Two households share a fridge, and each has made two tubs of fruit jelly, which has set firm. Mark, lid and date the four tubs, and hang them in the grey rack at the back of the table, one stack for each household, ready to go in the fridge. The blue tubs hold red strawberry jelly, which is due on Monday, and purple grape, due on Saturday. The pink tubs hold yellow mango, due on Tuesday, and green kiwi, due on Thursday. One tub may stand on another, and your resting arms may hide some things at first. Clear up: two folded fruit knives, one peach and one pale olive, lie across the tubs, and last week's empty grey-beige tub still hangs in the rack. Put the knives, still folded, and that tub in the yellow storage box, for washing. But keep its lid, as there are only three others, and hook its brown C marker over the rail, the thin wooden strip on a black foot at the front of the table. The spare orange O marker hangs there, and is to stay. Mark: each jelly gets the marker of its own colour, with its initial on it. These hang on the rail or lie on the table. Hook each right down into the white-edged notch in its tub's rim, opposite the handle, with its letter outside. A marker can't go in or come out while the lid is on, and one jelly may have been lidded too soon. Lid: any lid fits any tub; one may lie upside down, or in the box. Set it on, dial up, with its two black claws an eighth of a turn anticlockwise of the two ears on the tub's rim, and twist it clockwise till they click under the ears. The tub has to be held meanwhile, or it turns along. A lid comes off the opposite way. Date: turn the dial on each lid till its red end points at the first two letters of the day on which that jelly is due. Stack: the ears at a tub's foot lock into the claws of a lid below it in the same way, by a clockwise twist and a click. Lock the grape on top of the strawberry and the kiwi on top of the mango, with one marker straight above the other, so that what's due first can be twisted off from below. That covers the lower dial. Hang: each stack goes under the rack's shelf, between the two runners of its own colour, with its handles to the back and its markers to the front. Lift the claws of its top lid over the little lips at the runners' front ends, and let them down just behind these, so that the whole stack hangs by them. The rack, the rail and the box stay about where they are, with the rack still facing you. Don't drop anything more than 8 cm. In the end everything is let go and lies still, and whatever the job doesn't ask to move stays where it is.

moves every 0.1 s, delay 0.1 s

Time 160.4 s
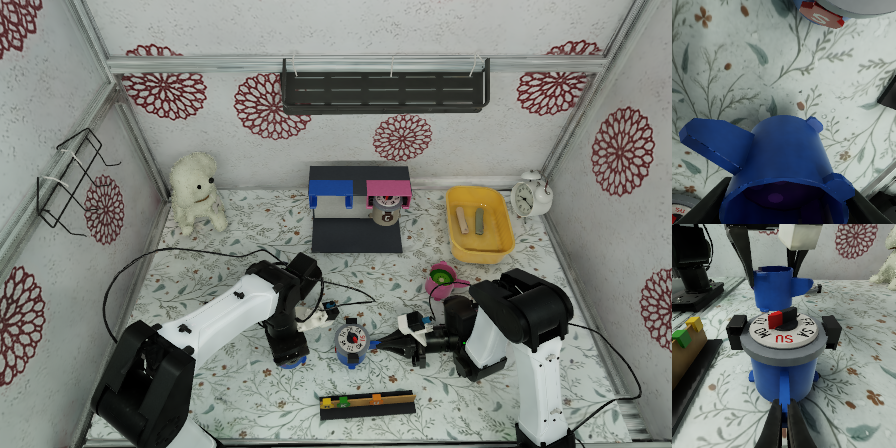C550 R525719337401515497498503600007 L475707330500600500538500407068

L512458478498519501490
L523465492497519502490
L542469512498519501490
L556474525499520500490
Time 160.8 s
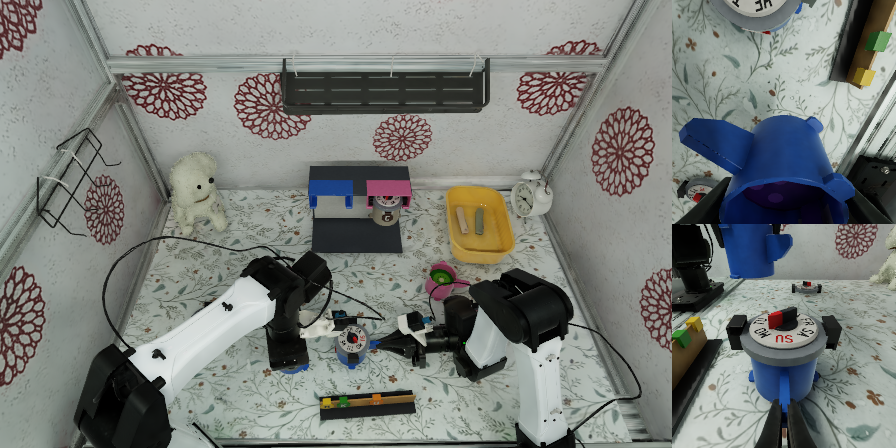C550 R525719337401515497498503600007 L480695324500600500519500402068

L559483530501517499490
L557489529502515498490
L541499518501509499490
L530504512501504499490
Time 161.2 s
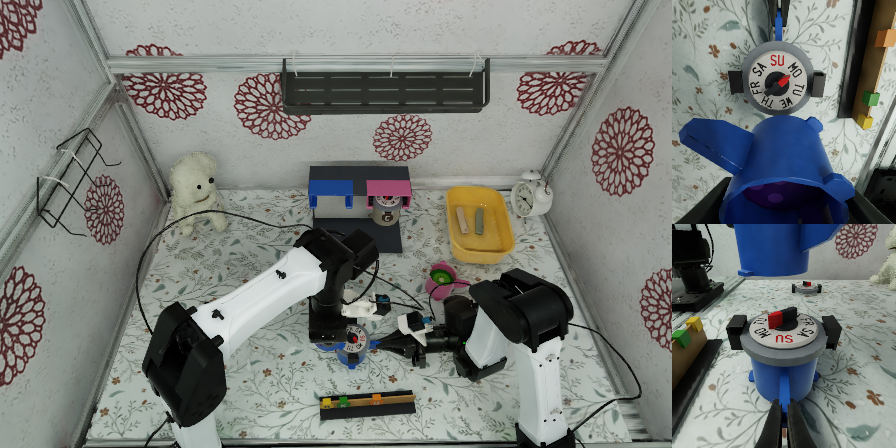C550 R525719337401515497498503600007 L500692335500600501503501400068

L516505505500501500490
L511502505
L509497505
L508494505502499498490
